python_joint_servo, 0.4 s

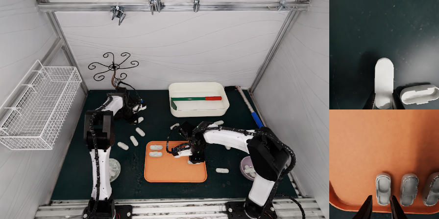R joints 44 104 68 -55 -1 -44, 226 -88 43, -3 0 -100, 100 -5 -3, 27. L joints -4 131 104 -53 17 46, 477 225 35, 15 -31 -94, -79 -61 8, 23. Camera -142 77 865, 65 -3 -76, -3 -100 1
right.servo_j([0.761, 1.818, 1.192, -0.965, -0.019, -0.768])
right.gripper.move(0.027)
left.servo_j([-0.066, 2.292, 1.817, -0.925, 0.303, 0.811])
left.gripper.move(0.023)

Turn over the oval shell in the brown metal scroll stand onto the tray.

right.servo_j([0.628, 1.680, 1.189, -0.995, -0.292, -0.742])
right.gripper.move(0.052)
left.servo_j([-0.025, 2.199, 1.816, -0.981, 0.531, 0.762])
left.gripper.move(0.018)
